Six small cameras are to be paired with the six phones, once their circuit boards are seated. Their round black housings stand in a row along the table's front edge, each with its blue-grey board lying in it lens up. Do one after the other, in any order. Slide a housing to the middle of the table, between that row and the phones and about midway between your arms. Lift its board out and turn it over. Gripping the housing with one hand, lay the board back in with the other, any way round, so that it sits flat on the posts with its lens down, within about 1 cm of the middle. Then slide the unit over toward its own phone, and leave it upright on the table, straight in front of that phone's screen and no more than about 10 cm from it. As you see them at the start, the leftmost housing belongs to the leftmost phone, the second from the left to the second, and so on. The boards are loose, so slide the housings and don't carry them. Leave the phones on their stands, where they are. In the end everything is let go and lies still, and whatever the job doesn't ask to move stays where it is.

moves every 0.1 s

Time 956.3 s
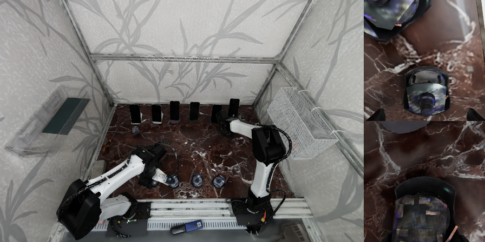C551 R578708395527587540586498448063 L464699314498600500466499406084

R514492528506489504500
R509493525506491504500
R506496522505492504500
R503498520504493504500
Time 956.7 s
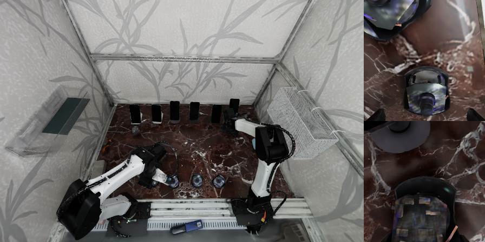C551 R585707398524587542588498453063 L464699314498600500466499406084

R503500518504493504500
R504502516504494504500
R502502514504495504500
R500502513504496504500
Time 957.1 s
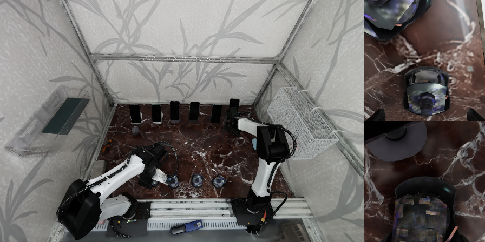C551 R588707400523588542590498456063 L464699314498600500466499406084

R499503512503496503500
R500503512503496503500
R502503512503497503500
R500500513504497504500
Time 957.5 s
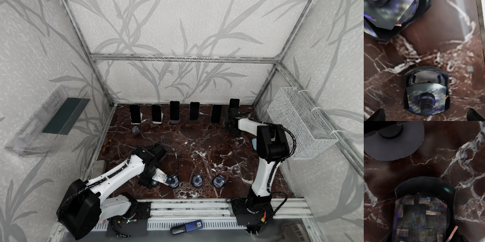C551 R590709400523588541590496458063 L464699314498600500466499406084

R498500512505498504500
R496500512505498504500
R494500512505498504500
R494500511504498504500
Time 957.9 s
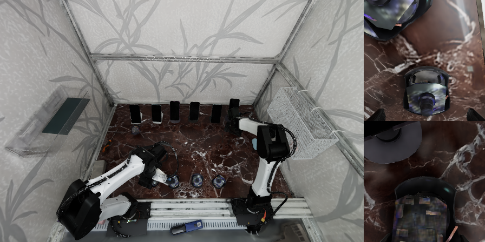C551 R590709400523588541591497458063 L464699314498600500466499406084

R494500511504498504500
R495499510504498503500
R496499508503499502500
R498499505
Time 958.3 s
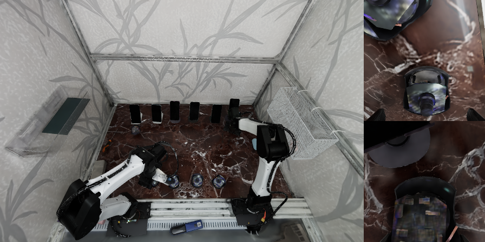C551 R589709402520588544591500459063 L464699314498600500466499406084

R499499503
hold
hold
hold
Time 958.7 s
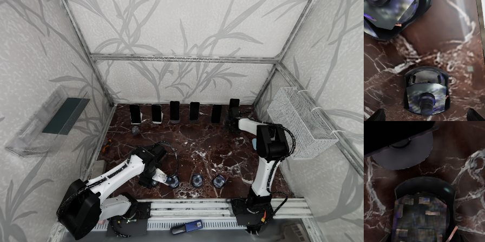C551 R589709403519587545591501459063 L464699314498600500466499406084

hold
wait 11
R499499493499500500519 L504504501501499500500
R497498488498500500519 L508507502501498499500
R496496485499500500512 L513514500
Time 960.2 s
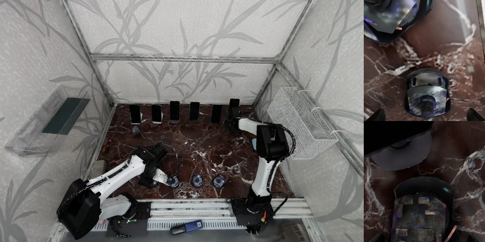C551 R589709403520587544591500459080 L465699314499600500466499406084

R496494484 L514519499
R496493484 L513519498
R494489485 L510516501502498499500
R493488485 L508512504502498499500
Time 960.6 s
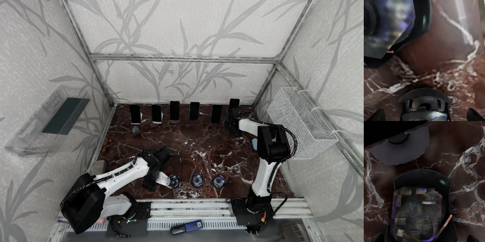C551 R589708401520587544591500459080 L467705313498600499466498406084

R493488484 L506511504
R493489484 L504510504
R494491484500500501500 L503510502
R495493485 L503508502
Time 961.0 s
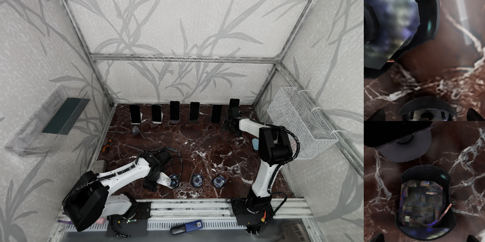C551 R587704399520587545591500459080 L468707313499600500466499406084

R497496487 L501508501
R497497489 L500508499500500500500
R497498490 L499507499
R498498490 L500504500
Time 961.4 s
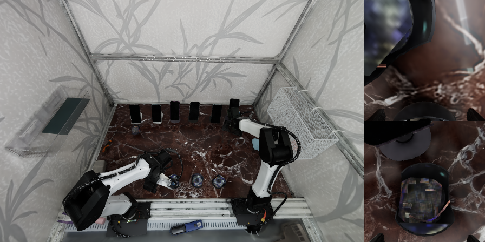C551 R587704399520587545591500459080 L468709312498600499466499406084

R497498490 L501503501
R498498492 L501503501
R498499495 L501503501
R499500498 L501503501
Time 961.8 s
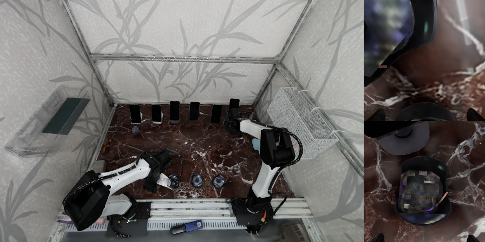C551 R586703396520587545591501459080 L468709312499600500466499406084

L501502501
hold
hold
hold
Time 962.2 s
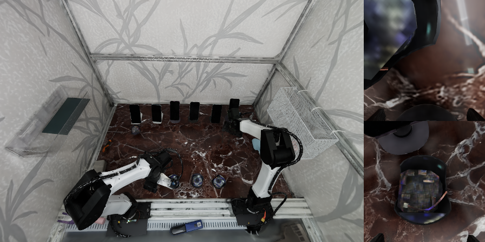C551 R586703396520587545591501459080 L469710313499600500466499406084

hold
hold
R493498497501498504492 L500500500500500500467
R486494494502496509492 L499500499500500500467
R475486487504493514495 L502497503501499500482
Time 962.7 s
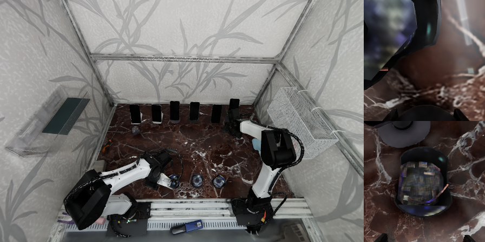C551 R585703394516588544592503460073 L469710313499600500466499406057

R468477485507492519500 L504494507503499499494
R471478490507493517500 L505494508503499498494
R469477490507493518500 L505493509503498498494
R467479487506492520500 L506493510503498498504
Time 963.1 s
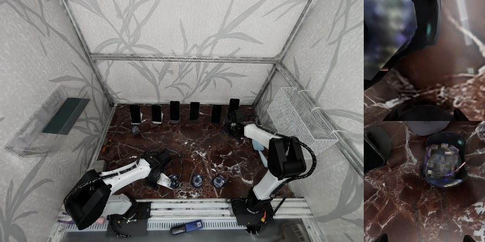C551 R577696388500587549592519466073 L469710313499600500466499406057

R469483484505492518500 L506493511503498498500
R467479483506492520500 L509492519503494498500
R464477484507491522500 L511492527503490498500
R470482488506492519500 L511492527503490498500
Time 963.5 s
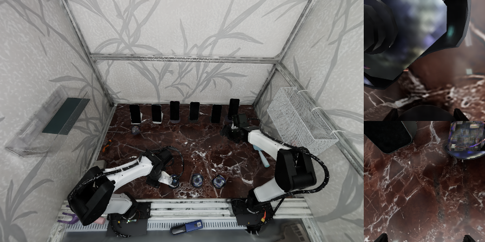C551 R569691380482583552589536473073 L470709316499600499470499405057

R475484492506492520500 L514492535503486498500
R481486496507493521500 L517493540503483498500
R485489497506494519500 L516493540503483498500
R486488498507493520500 L517493542503480498500
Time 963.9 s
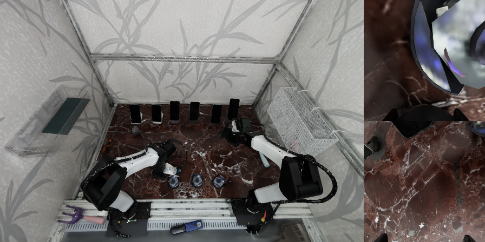C551 R564689375465578552583551479073 L474709325499600499483499401057

R484485501509491522500 L518493543502478499500
R486487501509492519500 L516494538501480499500
R484485500509491520500 L517495538501478500500
R482483500511490522500 L517495537500477501500
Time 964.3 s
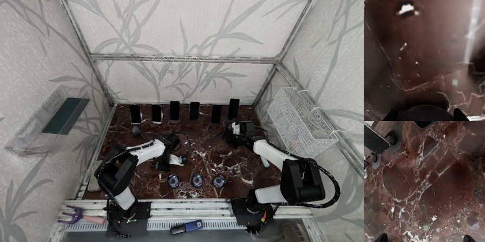C551 R561689373449569552574566485073 L481709337500600499502499400057

R485483501510491520500 L514495531500480501500
R486485500510491520500 L516494533500479500500
R484484500510490521500 L516494532500477501500
R486485500509491519500 L516495530500479501500
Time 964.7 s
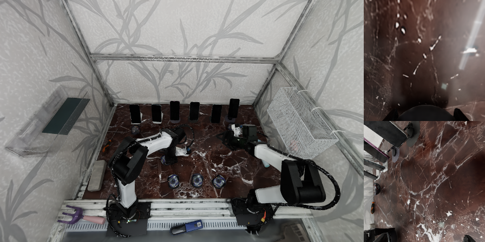C551 R559688371437558552563577491073 L486709345500600499518499402057

R485485498509490520500 L521496530500478501500
R484485497510489522500 L523496527499478501500
R486489497508490519500 L522496523499481501500
R485490495508489520500 L524496524500479501500
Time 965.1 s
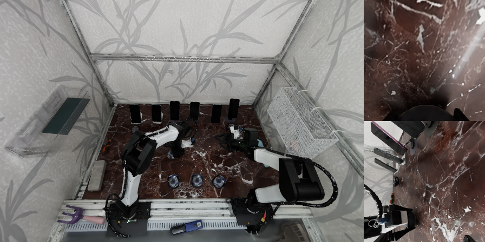C551 R554687367423542549547588499073 L495709357501600499539499408057

R484485495510489520500 L526496523499478501500
R487486496509490518500 L523496521499480501500
R491484498509493514500 L524497522499479501500
R495482502510495511500 L525498520498477502500
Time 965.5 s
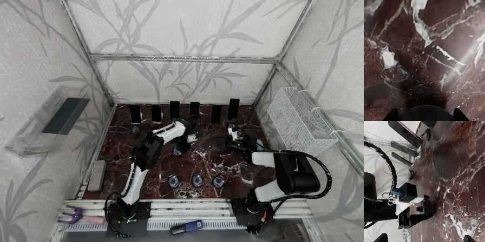C551 R551686365415528545533594505073 L503709364501600499555499417057

R497484502509497508500 L522498517498480502500
R499490502506497506500 L522498515499481502500
R500494502504498504500 L519498511498480502500
R500496502504498502500 L516497511498483502500
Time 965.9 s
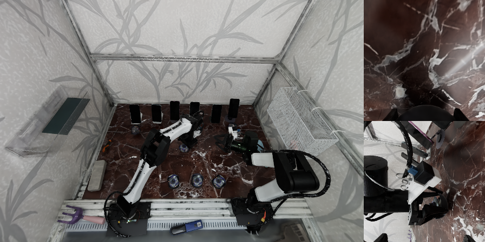C551 R550683366414522545528595509073 L511709370502600499568498426057

R501498502503498502500 L512498508499486502500
R501500501502498501500 L502499501498491503500
L498500498499494503500
L498492499501497501527
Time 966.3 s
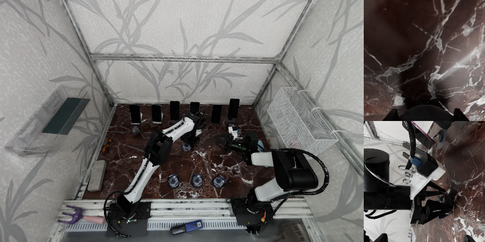C551 R550683366413520545527596510073 L514709372501600498575498434057

L499484501502498500527
L499481501503498500517
L499479501503499499500
L500476502506499497500
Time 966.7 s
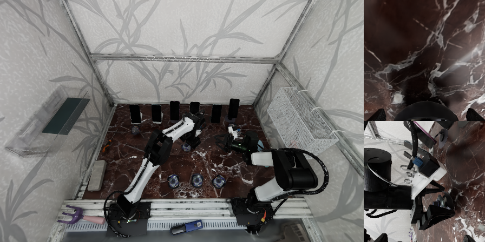C551 R550683366412519544527596511073 L514709371501600497576498435083

L501472503508499495500
L500469503512499491500
L502468505517499487500
L502472506521499484500
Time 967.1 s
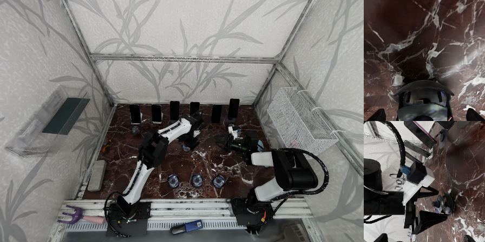C551 R550683366412520544527596511073 L511705367505600502575498434083

L505474510525498481500
L508480514526498480483
L510483517526498479483
L513483521521498483490
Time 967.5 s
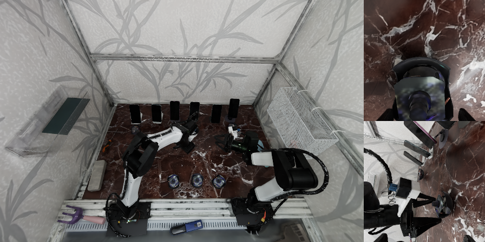C551 R550683366412520544527596511073 L508705364517597516575498434067

L515484522517498487500
L515486521513498490500
L509491515510498492500
L505493511508498494500
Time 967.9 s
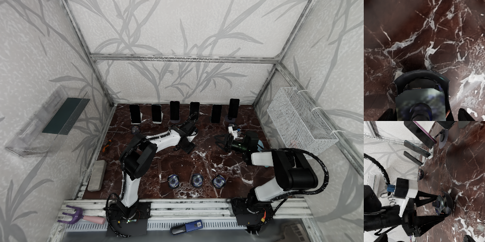C551 R550683366412520544527596511073 L510706366524594525575498434066

L505489510507498495500
L506485511507498495500
L505483511507498496500
L504484510506498496500
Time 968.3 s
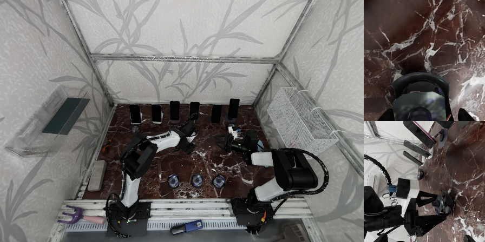C551 R550683366412520544527596511073 L511707366525593526576498435066

L503484509506498496500
L503484509506498497500
L503486508505499497500
L502490507504499498500
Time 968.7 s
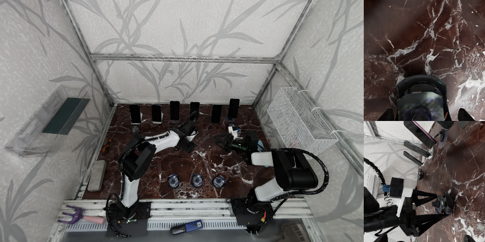C551 R550683366412520544527596511073 L512704367528591530576498435066

L501495505
L500499502
L500499501
hold
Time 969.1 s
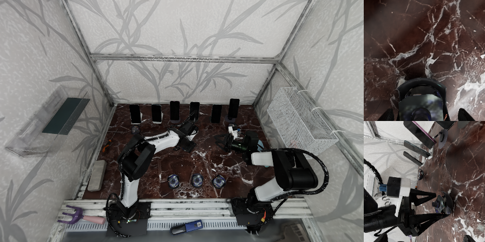C551 R550683366413520544527596511073 L512703368529591531576498435066

hold
L499500501500500501460
L499500501500500501460
L500500501500500500461
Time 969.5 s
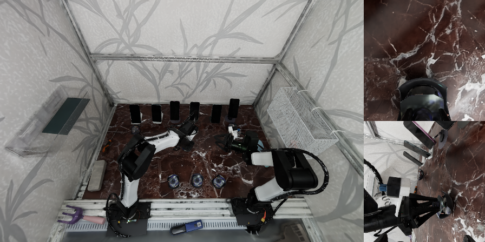C551 R550683366413520544527596511073 L512703368529591531576498435023

L500500500500500500482
L500500500500500500490
L500500500500500500490
L500500500500500500490
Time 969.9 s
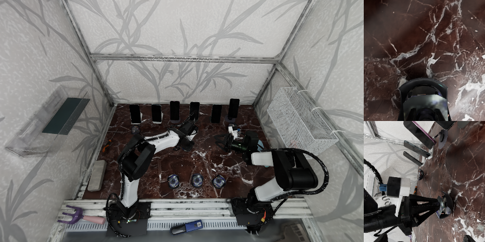C551 R550683366413520544527596511073 L512703368529591531576498435019

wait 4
L499497501498500498490
L498493501497499496490
L498485502495498491490
L500476502493497487490
L501474501491496482490
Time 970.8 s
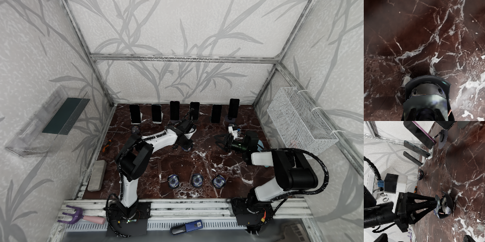C551 R550683366413520544527596511073 L510700369533590529578491438019

L503476499489496478490
L502482496487496475490
L502486495486497474490
L502488493485497473490
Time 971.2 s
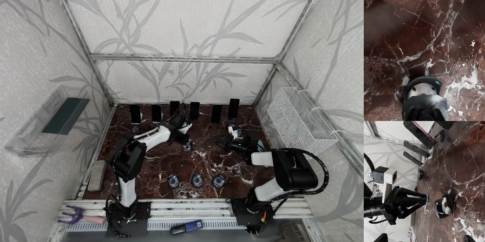C551 R550683366413520544527596511073 L509694371550584523578469445019

L504487493485497472490
L505485493486498471490
L506482494486498471490
L506481495487498470490
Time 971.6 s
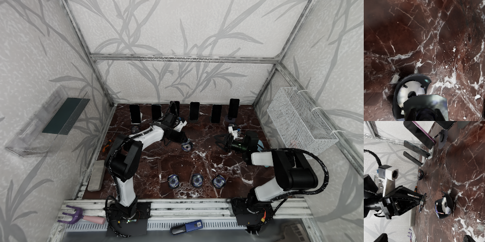C551 R550683366413520544527596511073 L508692370565574517572447455019

L506480495487498470490
R497495503502499500500 L505485495486498470490
R494490505504498500500 L506488495486498470490
R489491504503496502500 L507491496486498470490
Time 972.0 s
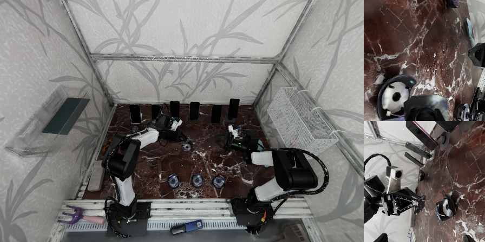C551 R550681367412519545527595513073 L508689370582555514556423470019

R485495502500495503500 L507495496485498471490
R471499498496490507500 L507495497486498471490
R459498497494486510500 L506496498486498471490
R465495497496488509500 L505497497490500478490
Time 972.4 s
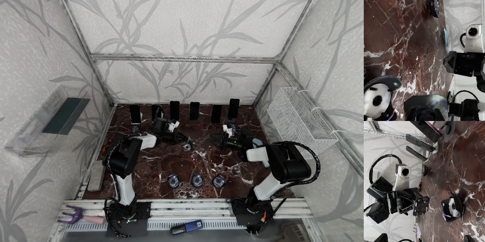C551 R542683368408517536521597509073 L509689369593535513537408485019

R464492496496487511500 L505494497492500479490
R462489496496486512500 L505491497493500479490
R463490497496486512500 L504495496493501481490
R459490493495485512500 L502497497492500481490
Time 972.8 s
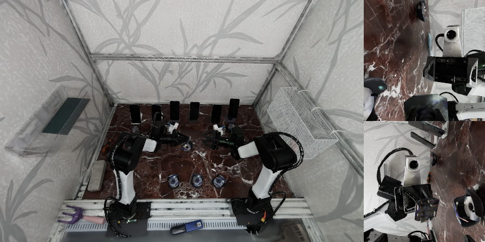C551 R532684369404511525512599504073 L510688370597521514522403493019

R462489493496486512500 L500495498493499481490
R464489494496487511500 L499495498494499483490
R469490495497490509500 L498491497497500486490
R475490496498494507500 L498488496500500489490
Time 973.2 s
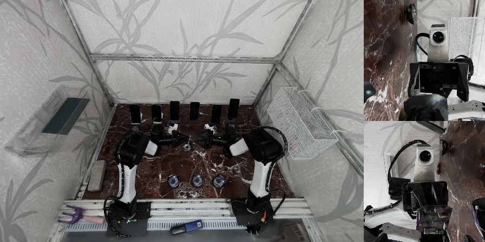C551 R521683369401502513502600498073 L511686371598506517506400502019

R479491497500496506500 L498488495502501491490
R482494498500497505500 L497493495501501493490
R488497499500498504500 L497500495500501496490
R490498498499499502500 L497505495
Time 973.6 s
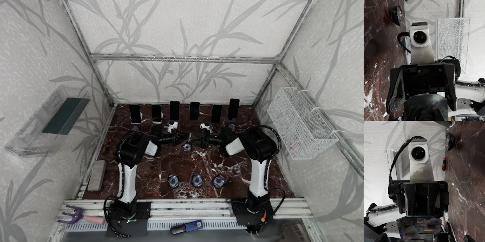C551 R516681368400498509498600497073 L511681371598499518499400499019

R490499497 L497509495
R489501496 L498510495
R488502495499499500500 L498511495
R489504496 L498511495
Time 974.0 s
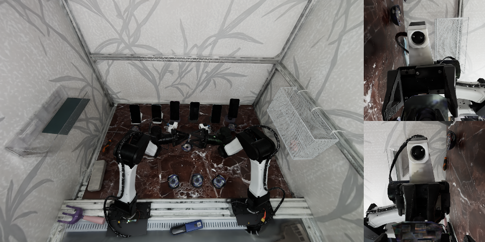C551 R514681368400498509497600497073 L511681370598498518498400499019

R491504497 L498510496
R494504498 L498507498
R496504498 L499502499
R497503498
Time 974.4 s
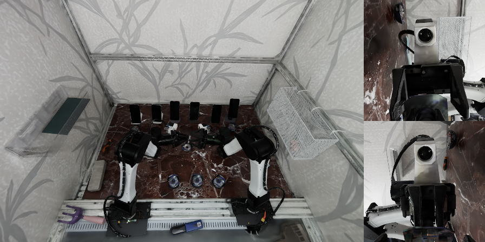C551 R512681368400498509497600497073 L511683370599499517499400500019

R497503498
R497503497
R497503497
R498503498
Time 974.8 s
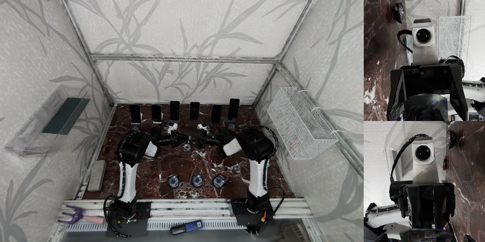C551 R512682367400498509497600496073 L511683369599499517499400500019

R499502499
hold
hold
hold
R500500499500500500495 L500500500500500500505
